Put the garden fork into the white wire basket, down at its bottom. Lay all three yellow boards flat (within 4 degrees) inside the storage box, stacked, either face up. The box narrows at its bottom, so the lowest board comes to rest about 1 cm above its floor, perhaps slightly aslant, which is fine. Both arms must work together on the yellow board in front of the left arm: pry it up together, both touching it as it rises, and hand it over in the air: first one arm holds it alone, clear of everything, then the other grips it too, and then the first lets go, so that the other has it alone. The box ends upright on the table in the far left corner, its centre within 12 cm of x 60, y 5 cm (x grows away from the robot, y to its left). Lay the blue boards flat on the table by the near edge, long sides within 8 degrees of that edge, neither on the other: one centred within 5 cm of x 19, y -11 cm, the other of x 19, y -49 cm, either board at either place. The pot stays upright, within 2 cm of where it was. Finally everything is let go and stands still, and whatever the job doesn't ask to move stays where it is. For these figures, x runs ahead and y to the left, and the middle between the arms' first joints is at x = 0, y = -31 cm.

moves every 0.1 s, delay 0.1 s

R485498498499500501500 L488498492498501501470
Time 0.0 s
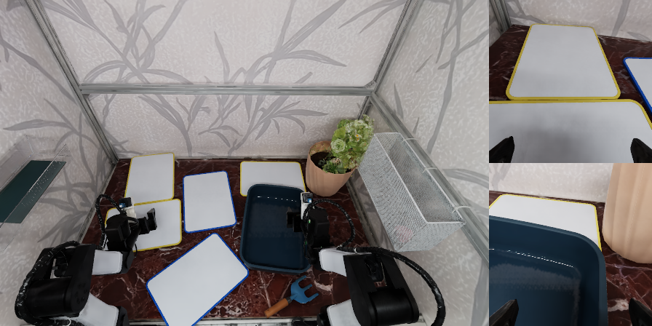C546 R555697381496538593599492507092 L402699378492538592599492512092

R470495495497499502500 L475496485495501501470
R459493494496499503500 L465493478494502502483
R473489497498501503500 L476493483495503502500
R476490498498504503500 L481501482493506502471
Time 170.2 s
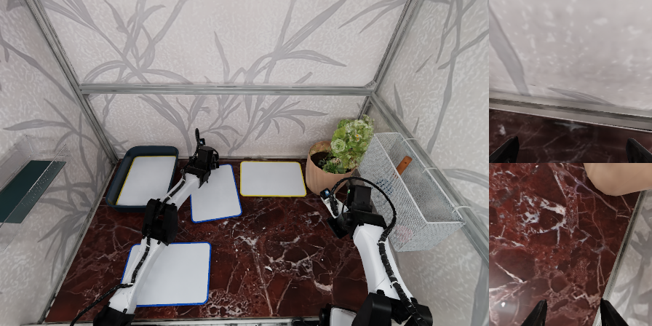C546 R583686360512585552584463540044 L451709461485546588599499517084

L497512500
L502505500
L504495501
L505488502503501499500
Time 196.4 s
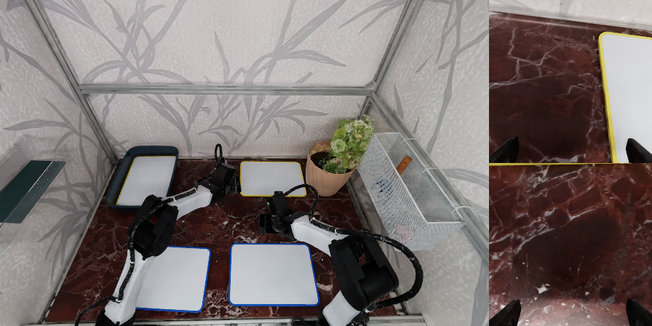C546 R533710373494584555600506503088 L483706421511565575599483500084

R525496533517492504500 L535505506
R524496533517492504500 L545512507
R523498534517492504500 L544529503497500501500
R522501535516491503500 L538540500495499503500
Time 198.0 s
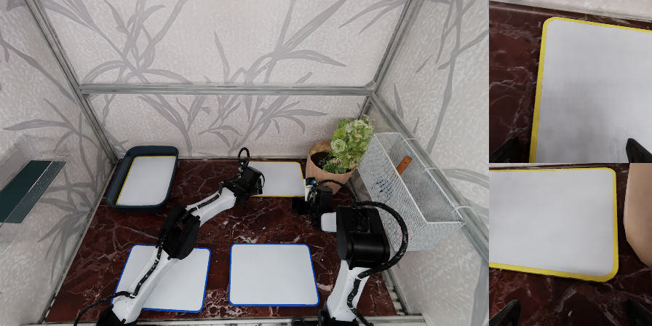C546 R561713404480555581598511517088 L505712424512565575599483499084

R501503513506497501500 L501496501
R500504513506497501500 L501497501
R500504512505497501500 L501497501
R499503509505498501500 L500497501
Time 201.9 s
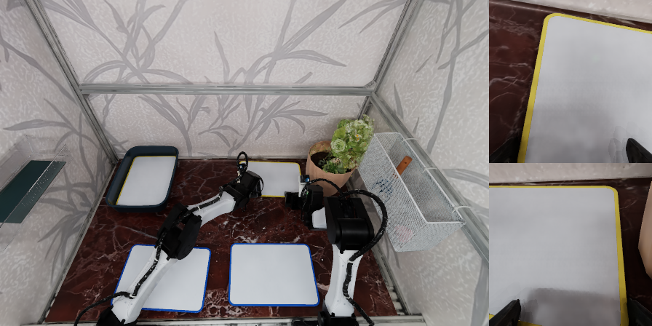C546 R557718413482547586598510515088 L504715423511562578598482501084

R482503469496501502500 L492505467496501501500
R483502470496501502500 L493505466496502501500
R483503470497501502500 L493505466495502501500
R483503470497501502500 L494504465495502500500
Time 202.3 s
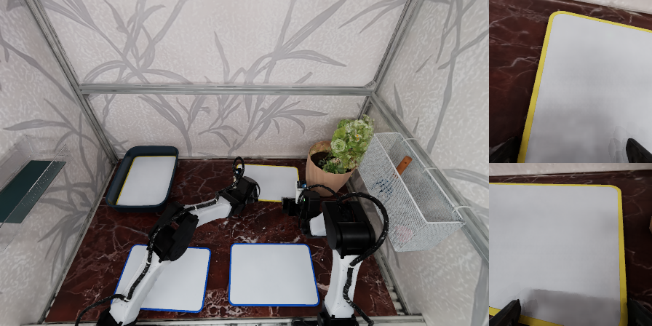C546 R552718405482548586598510515088 L499715415510562578598482501084

R483502470497501502500 L494504465495502500500
R483502469497501503500 L494504465496502500500
R484502471497501503500 L495504466496503500500
R485502473497501503500 L496504468496503500500
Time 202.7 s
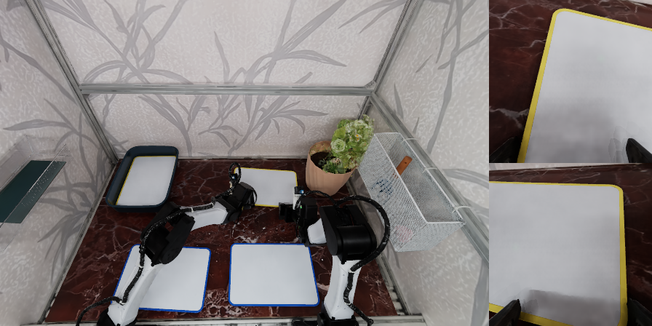C546 R549718398483548586598510515088 L496715408509562578598483502084

R489502480497501502500 L499504475496503500500
R492502485497500502500 L502504481495503500500
R499499489497500502500 L501501485495503500500
R503496490497500502500 L497499485495503500500
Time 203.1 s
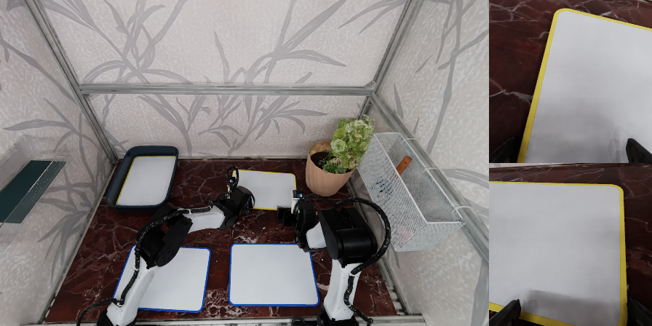C546 R547718395483548586599510514088 L494715406509562578598482502084

R509494492497500502500 L493496487495503500500
R513491495 L490493489496503500500
R518491501498500500479 L492490495495503500500
R517491507498500497479 L491487501495503499500
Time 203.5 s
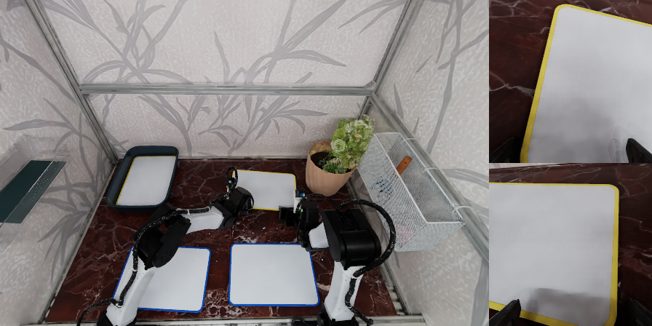C546 R550717395482549585598512514083 L494715404511563577598482501084

R516491514499499495466 L492485508495502498500
R515491518499499494477 L493482514496502498500
R511496511498499496488 L497482510497503498500
R510502508496499496477 L501485506498503498500
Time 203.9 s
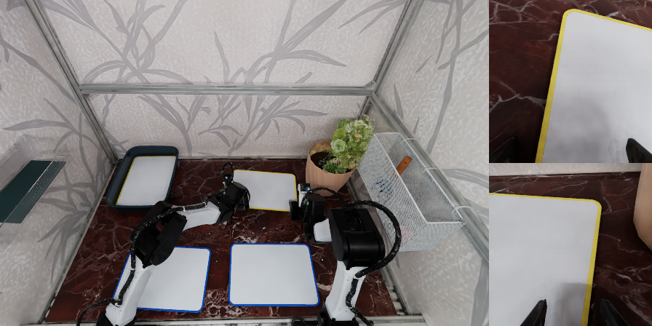C546 R556712402485547587599507514045 L491712408512565575598479502084

R509508505495499496477 L502492501497504500500
R510508507495499496488 L503493500497504500500
R508507504496500497500 L502493501498503500500
R506506503496500498477 L500495500498503500500
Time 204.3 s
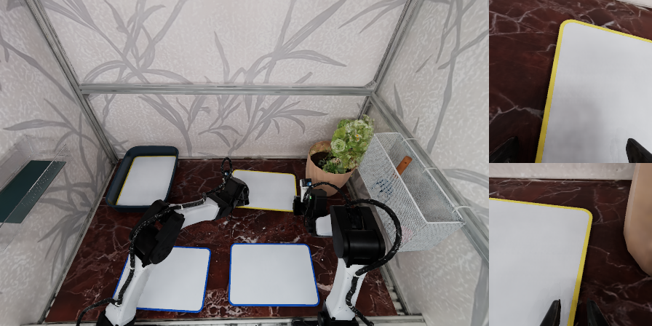C546 R559712405486549586599504514022 L491710409514565574598478501084

R505506502496500498477 L500498499498502501500
R506505503496500498493 L500498498498502501500
R507505503496500498500 L501497499
R506505503496500498500 L501497499
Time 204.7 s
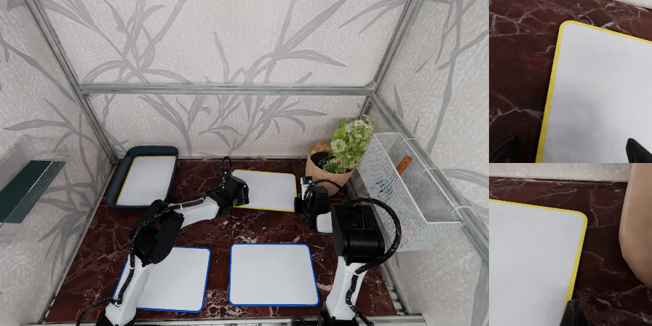C546 R560712407487550585599502514000 L491711409514566574598478501084

R506506503496500498500 L500497499
R504506500497500499500 L500497500
R503506498497500500500 L499498500
R501506496497500500500 L500497501
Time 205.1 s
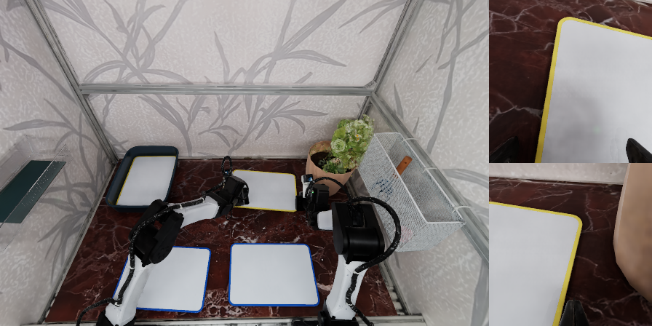C546 R562712409487551585599501514000 L491711409514568572598479500084

R500505497 L500496501
R500505497 L500496501
R500505497 L501496500
R500504497 L500496501
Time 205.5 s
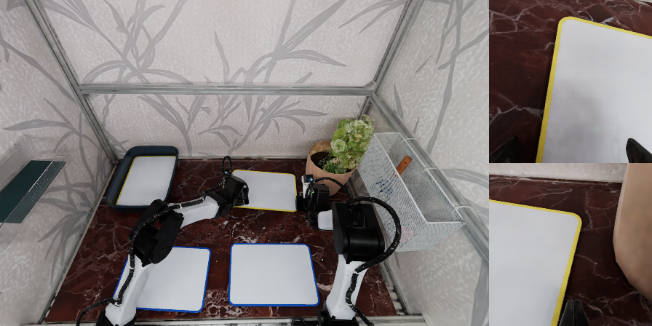C546 R562713409487552585599501514000 L491711409514568572598479500084

R500503498 L501497501
L501497501
L501497500
L500497500
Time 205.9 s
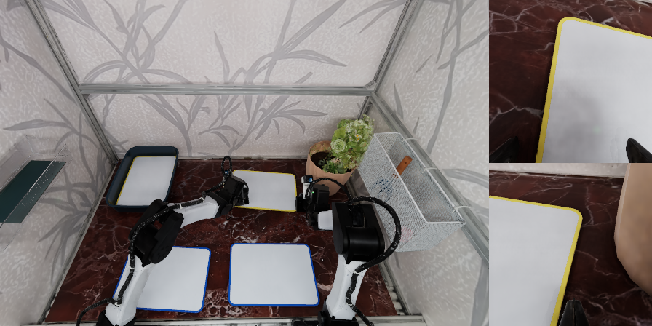C546 R562714408487553584599501514000 L491711409514568572598479500084

L500497500
L500497500
L500498500
L500497500
L500497500
L500497500
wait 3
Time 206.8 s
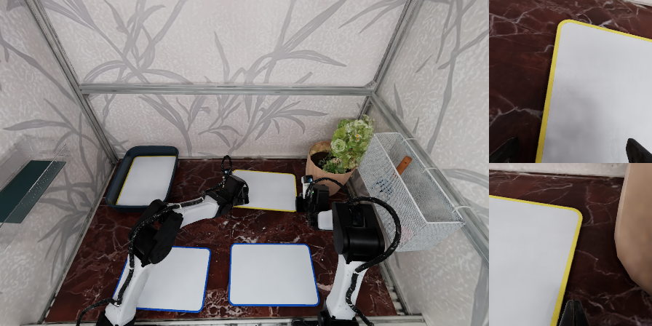C546 R562714408487553584599501514000 L491710409515567573598479500084

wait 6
R501500500500503500500 L501501507500503500500
R502499500500505500500 L502501514500505500500
R502502500500507500500 L503503518501508500500
R503504500500509500500 L504508520500509501500
R500508500500508501500 L505522514499508504500
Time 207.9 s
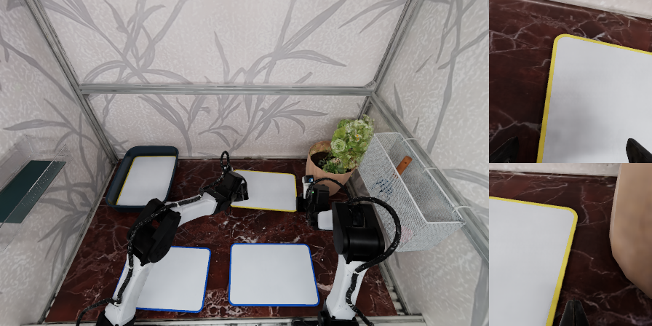C546 R564714408491553584599500510000 L491705414518564575597477496084

R498512500501505501500 L506534508497506507500
R498510500501503501500 L506536502496505507500
R498510499 L505535500496504505500
R498508499 L504531499497503504500
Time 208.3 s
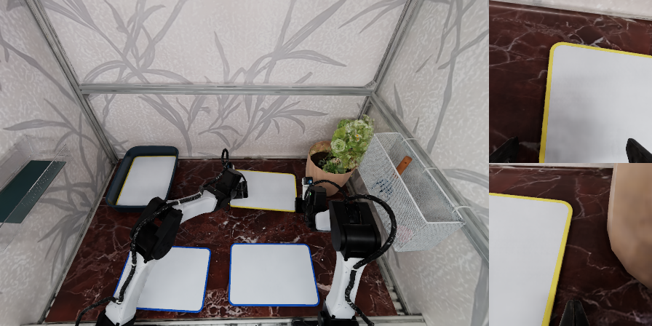C546 R564718409494554584600500507000 L491708416519565574598480493084

R497508499 L505530499497502503500
R497507499 L505529499497502502500
R497507499 L504531499497502502500
R497509498 L505530499497502502500
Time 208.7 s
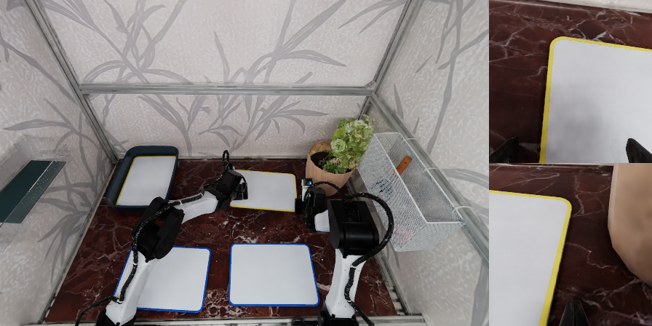C546 R564719409494552585600499507000 L491710416519565574598481492084

R497512497 L504531499497502502500
R497512496 L504530498497502502500
R497512495497502502500 L504528497497502502500
R497512493496501502500 L503526497497502502500
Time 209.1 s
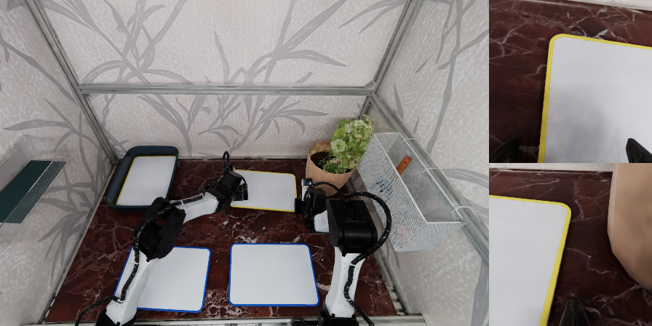C546 R564719410494550587600499507000 L492712417519565574598480492084

R497512493496501502500 L503526497497502503500
R497512493496501501500 L503526496496502503500
R497512493496501501500 L503527496496502503500
R497512493496501501500 L502523496496502503500
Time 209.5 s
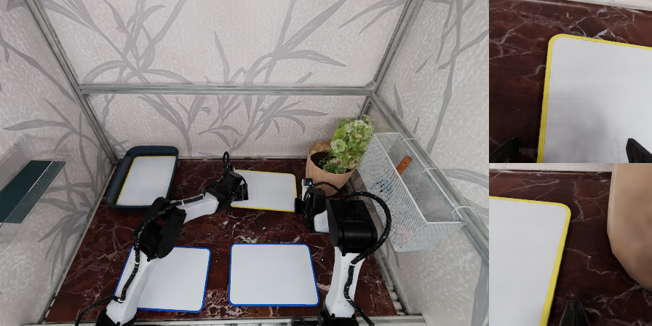C546 R564719410495550587600500506000 L492715417518566573598481492084

R497511493496501501500 L502513498
R497511493496500501500 L501511497
R497511493495500501500 L500511496
R498511493495499500500 L499511496
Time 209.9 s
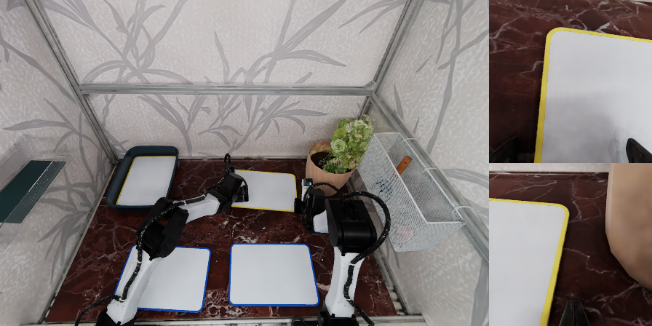C546 R564719410496549587600500504000 L492715417519565574598482491084

R498511494495499500500 L498510496
R498511494495499500500 L498510496
R498511494495499500500 L498510495
R498511494495499500500 L498510495
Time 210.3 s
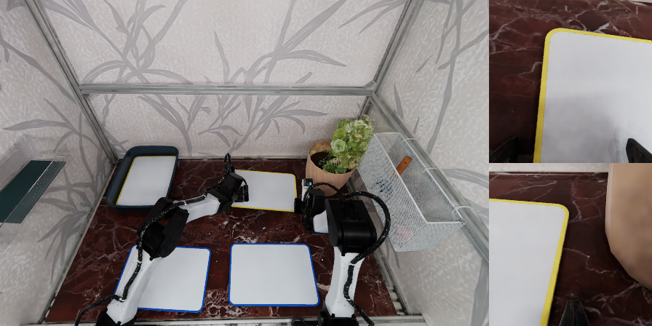C546 R564719410496549587600500504000 L493715418519565574598482491084

R492511494495499500500 L502508495497500499500
R486511495495499500500 L507507495497500498500
R480511495495499500500 L511505494497500497500
R477511496495498501500 L514503494497500495500
R482510496496498501500 L512504493497500496500
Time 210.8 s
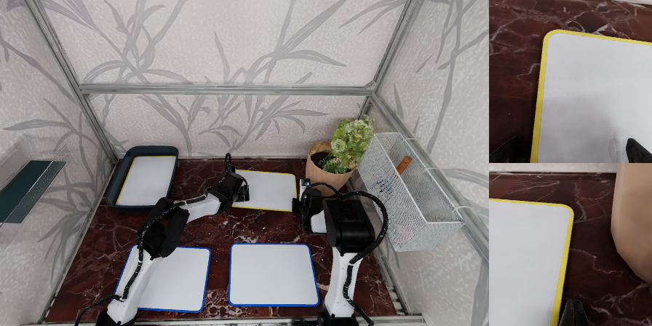C546 R560719410497549587600499504000 L494715418519564574598481491084

R485510497496498501500 L514503492496500496500
R485510497496498501500 L516503492496501496500
R482511497495498501500 L518503491497501496500
R481511497495497502500 L519503490497502495500
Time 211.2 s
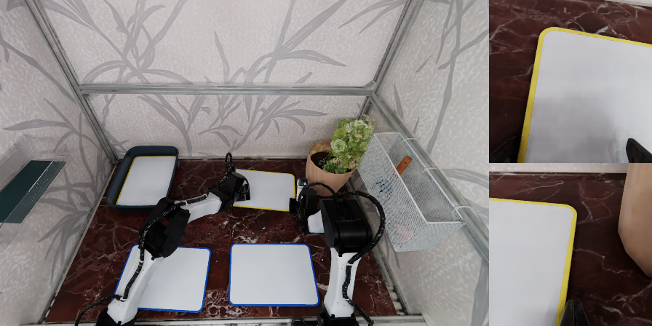C546 R559719410500549587600498501000 L494715419518565574598480494084

R481511497495495502500 L522502489497503495500
R481510498496494503500 L525501489497503494500
R480510498496493503500 L528501488497504493500
R480510498496493503500 L529501488498504493500
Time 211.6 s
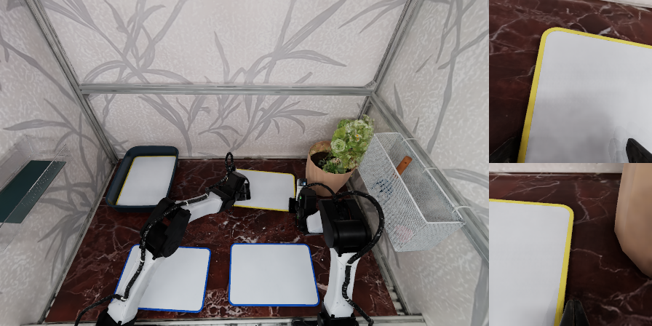C546 R560719410502549587600498499000 L494715419516565574598481496084

R480510497495493503500 L528501487498505493500
R480511497495493503500 L528501487498506493500
R480511497495493503500 L528501486498506493500
R480510498496493503500 L528501486498506493500
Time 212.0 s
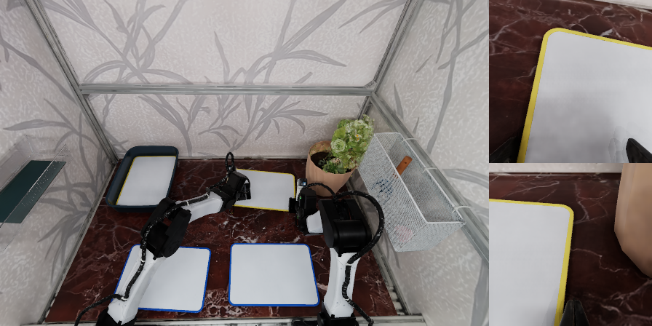C546 R560719410502549587600498499000 L494715419515565574598481497085

R480509498496493503500 L528501486498506493500
R480510498496493503500 L528501486498506493500
R480510498496493503500 L528501486498506493500
R480510497495493503500 L528501486498506493500
R480511497495493503500 L526495486498506492500
R480511497495493503500 L524490487498506492500
R480510498496493503500 L523483486498506490500
R480509498496493503500 L522475486497506489500
R480510498496493503500 L522465486497506487500
R480510497495493503500 L522455486497507485500
R480510497495493502500 L523445486498507484500
R480510497495493502500 L524434487500506483500
R481510498496493502500 L525435491503506484500
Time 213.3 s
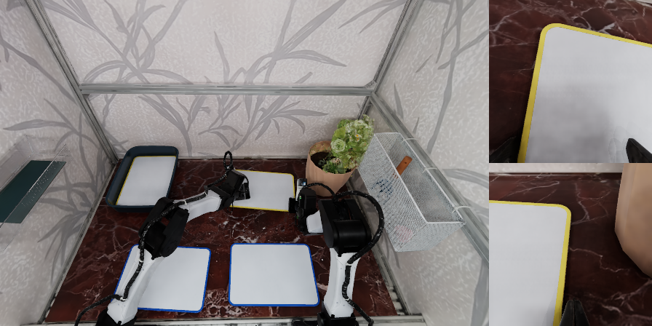C546 R559719410502549587600498499000 L493715417518570569597477498085

R481509498496493503500 L527436495506506485500
R482509498496493503500 L528437498508506485500
R482510497496493503500 L529437500509505486500
R482510497496493503500 L529436501510505485500
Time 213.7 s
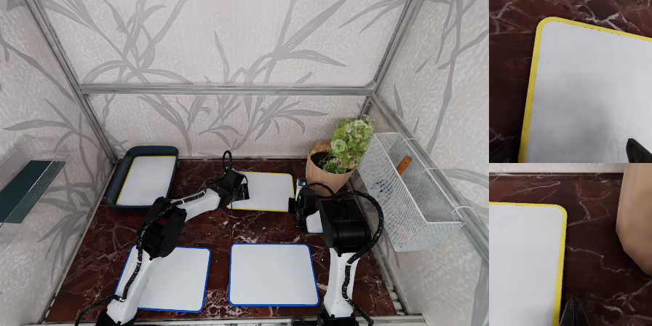C546 R559719410502549587600498499000 L492715415518573566597477499085

R482510497495493502500 L529435502510505485500
R482511497495493502500 L529437502510505486500
R482511497495493503500 L527444502510506487500
R481510497496492503500 L526457501508506489500
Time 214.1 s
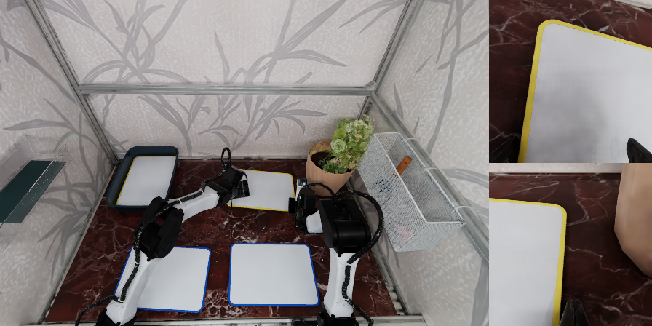C546 R560719410503549587600498498000 L493706416521570569596472499085

R480510497496492503500 L524470500506506491500
R480510497496492503500 L523478498505505492500
R480511497495492503500 L523479498505505492500
R480511497495492503500 L523479498505505492500
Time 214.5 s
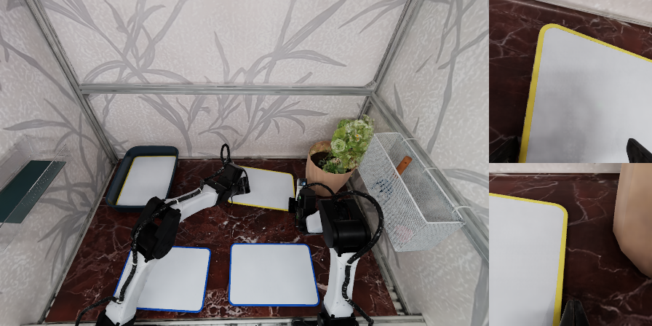C546 R560719411504549587600497497000 L493704416522568570596471499085

R480513497495492503500 L526474498504505490500
R479515497495492503500 L529470497504506488500
R479516497495492503500 L531466497504506486500
R479517497495491504500 L533464496504506484500
R478517496495491504500 L534462495503506483500
R477517496494490504500 L536459494503507482500
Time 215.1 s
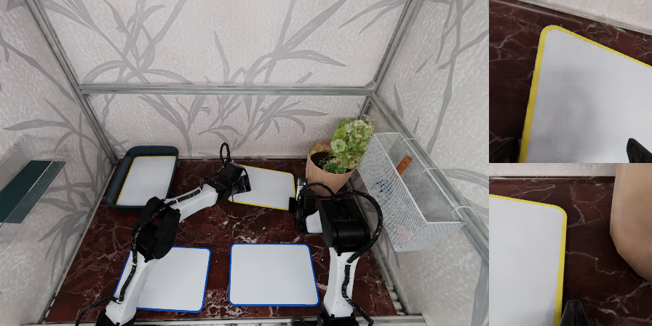C546 R561719411505547588600497496000 L494702417523567571594467500085

R477518495493490504500 L536458494503508479500
R476518494493490504500 L535459492503508476500
R475518494493489504500 L535461491502509473500
R475518494493489504500 L533466490502509473500
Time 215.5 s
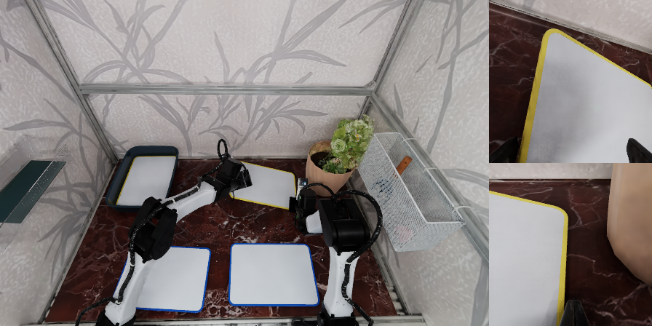C546 R561718412506546589600497495000 L496693419531561573589455501085

R475519493492489504500 L531473488500509473500
R474519493492489504500 L529480487499510474500
R474519493492489504500 L527483485498510474500
R474519493492489504500 L527484484498510475500
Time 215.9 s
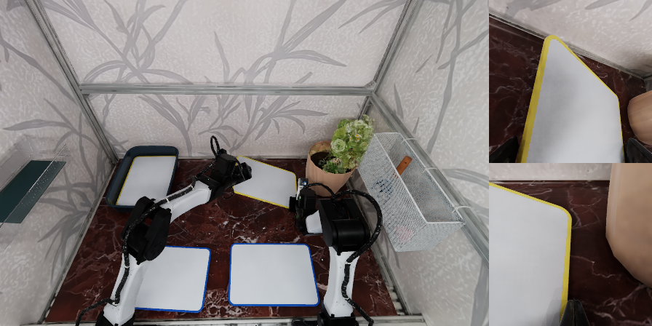C546 R561718412506545589600497495000 L497687420542552574578438499085

R474520493492489504500 L527487484498510480500
R474520493492489504500 L527487483498510479500
R474520493492489504500 L521487486498508479500
R477520492491490504500 L504490495499502484500
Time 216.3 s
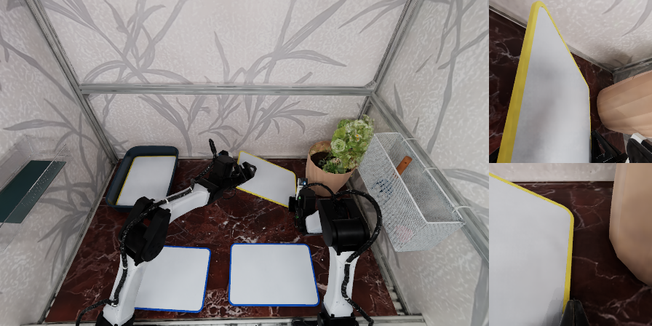C546 R560718412504545589600498497000 L506686414560544567563423494085

R480520492491491503500 L493484504501498484500
R480520492491491503500 L489479508502496483500
R481520492491491503500 L486480511503495486500
R481520492492491502500 L484484512503494491500
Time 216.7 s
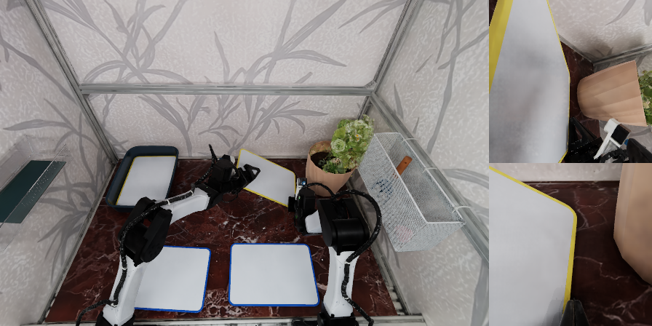C546 R559718412503545589600498497000 L508684412568536564550413495085

R481520492492491502500 L484488512503493496500
R482520491491492502500 L483491512503493498500
R482520491491492502500 L482493512503493500500
R482520491491492502500 L481494512503493500500
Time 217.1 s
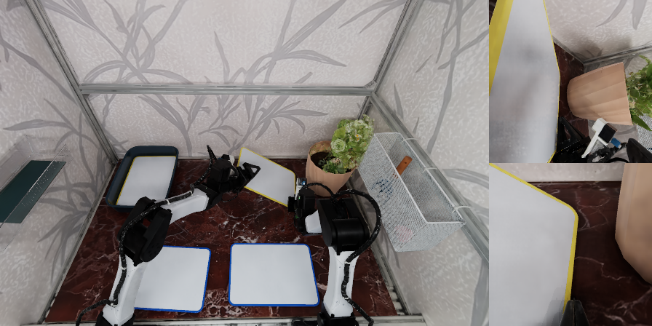C546 R559718412503545589600498498000 L509682412570532563546411495085

R483520491491492502500 L484495510503493501500
R484520491491492502500 L486495510503494501500
R485520491491493502500 L489494509503495501500
R488519491492494502500 L492495507502496501500
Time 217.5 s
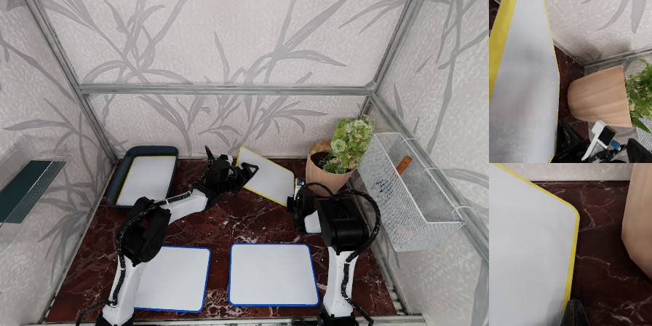C546 R557719412501546589600499500000 L506681414568532566546411495085

R489516493493494501500 L496497504
R489516493493494501500
R489516493493494501500
R489516493493494501500
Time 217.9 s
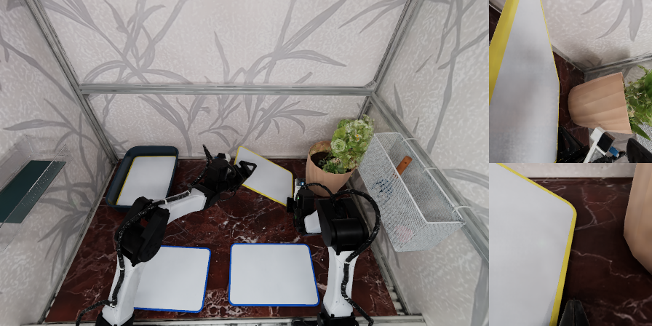C546 R557719412501546589600499500000 L505681415567531568546411496085

R489516493493494501500
R489516493493494501500 L497501500499503497479
R489516493493494501500 L492503500498504493479
R489516493493494501500 L489505501497506490466
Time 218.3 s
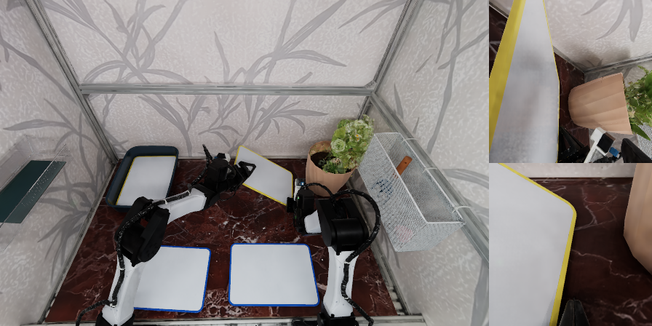C546 R557719412501546589600499500000 L504681415567531567545411495065

R489516493493494501500 L488507500496507487477
R489516493493494501500 L492505500497506491474
R489516493493494501500 L497506498498505495486
R489516493493494501500 L501509496499505500479
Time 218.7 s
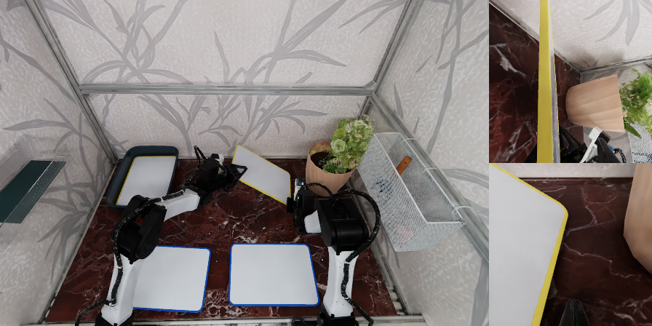C546 R557719412501546589600499500000 L499682417570527566539408496034

R489516493493494501500 L501513495499504504486
R489516493493494501500 L500516496499503506483
R489516493493494501500 L498518497498502508490
R492513492493494501500 L498517497498502507488
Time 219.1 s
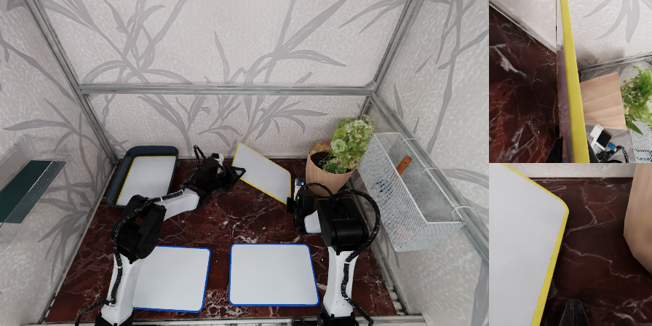C546 R557719412501546589600499500000 L499684416570530565543410495007

R494511492493494501500 L500513497498502505493
R499507492493494501500 L499506499499502502494
R503502491493494502500 L499503499499502500495
R507498491493495501500 L492496499499503495495
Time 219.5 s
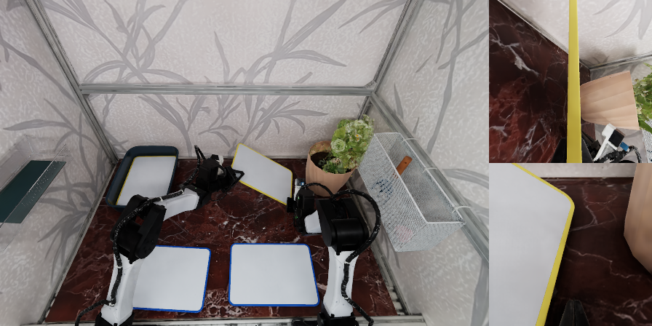C546 R557719412499547588600500501000 L498686416569534564547412496006

R508496490493495500500 L488489499499503491495
R510493492495497499500 L485484500500503489495
R512492493496498499500 L488477501501502488495
R512492495 L495473500503503488495
